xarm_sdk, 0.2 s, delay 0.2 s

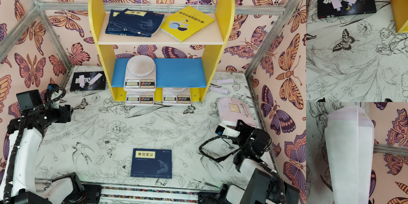R 318 -400 101, 92 -13 -36, 36 -7 93, 20. L 289 374 200, 69 0 -72, 1 -100 0, 60. Camera -98 -27 848, 57 4 -82, 6 -100 -1
right.set_servo_cartesian([317.8, -400.1, 101.5, 111.3, -1.0, 81.3])
right.set_gripper_position(184)
left.set_servo_cartesian([288.7, 374.4, 199.7, 179.8, -43.8, 0.6])
left.set_gripper_position(545)

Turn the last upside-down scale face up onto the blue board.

right.set_servo_cartesian([324.0, -399.5, 120.8, 107.4, -0.3, 82.4])
right.set_gripper_position(0)
left.set_servo_cartesian([288.8, 374.4, 199.9, 179.8, -43.9, 0.6])
left.set_gripper_position(549)
